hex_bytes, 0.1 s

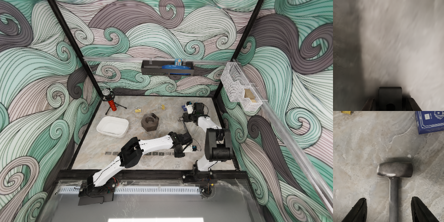R 177 760 570, -27 73 62, 95 13 27, 45. L 130 867 314, 29 96 0, 0 0 -100, 34. Camera 882, 2 77 63, 100 -3 0

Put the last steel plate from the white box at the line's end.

80080080080080080084F80180478281082A805A11
